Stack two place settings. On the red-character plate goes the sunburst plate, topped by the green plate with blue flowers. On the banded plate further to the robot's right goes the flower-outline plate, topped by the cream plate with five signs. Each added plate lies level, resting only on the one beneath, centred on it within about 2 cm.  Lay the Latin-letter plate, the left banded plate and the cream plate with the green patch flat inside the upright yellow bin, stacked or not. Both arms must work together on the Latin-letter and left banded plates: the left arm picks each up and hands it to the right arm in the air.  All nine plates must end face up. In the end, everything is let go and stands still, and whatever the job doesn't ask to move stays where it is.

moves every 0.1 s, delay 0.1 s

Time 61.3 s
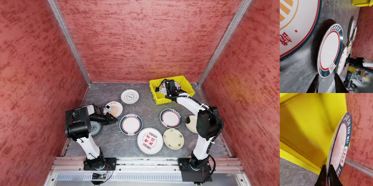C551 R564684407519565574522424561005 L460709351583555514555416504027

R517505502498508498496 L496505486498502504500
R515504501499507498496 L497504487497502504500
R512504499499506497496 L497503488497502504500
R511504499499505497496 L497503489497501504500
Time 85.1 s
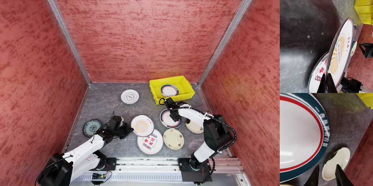C551 R582705358549582531571442539026 L492703332566565539557424531005

R521513457500507493500 L521494472502521494496
R520511461499506493500 L517498472501519495496
R518509467499505494500 L515499474500517495496
R516508470498503494500 L513498477501516495496
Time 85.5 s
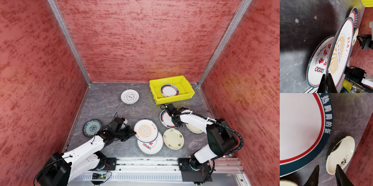C551 R586708350553579530573439533026 L497703325572563528559422521005

R515507471497502494500 L512496480501514495496
R514506474497501494500 L511495483501512495496
R513505476497501494500 L510495484500511495496
R513505477496501493500 L508495486500510495496
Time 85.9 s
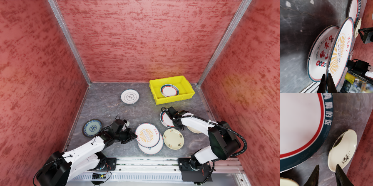C551 R588710346554579530573438529026 L499705320575563521561422516005

R513505478496501493500 L507496486499510496496
R513505478496501493500 L507496485499510496496
R513504479496501493500 L507496485499509496496
R512503481496500494500 L506497487498508497496
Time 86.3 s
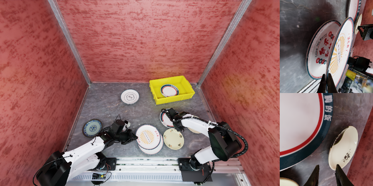C551 R589711344556578530573437527026 L499705318576562518561422513005

R511502482495500494500 L504497489498506497496
R511502482495499494500 L504496491499506497496
R511502482494499494500 L504496492498505497496
R511502482494499494500 L504496492498505497496
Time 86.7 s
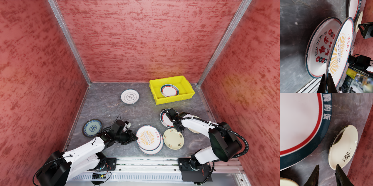C551 R589711343556577530573437526026 L500705317576562517561422512005

R509502485495499495500 L504496492498505497496
R507501489496499496500 L503496493499505497496
R504500494497500497500 L503497495499504498496
R502500497 L502498497
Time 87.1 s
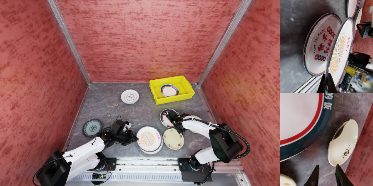C551 R591711340559576528571435528026 L501704315578561513560421511005

hold
hold
hold
hold
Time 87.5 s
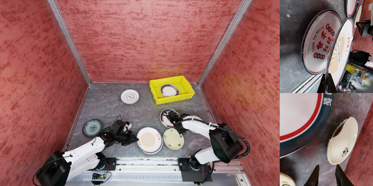C551 R592711339560576527570435529026 L501704314579560512559420510005

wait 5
R499499502 L500499501
R499499502 L500499501
R499499502
hold
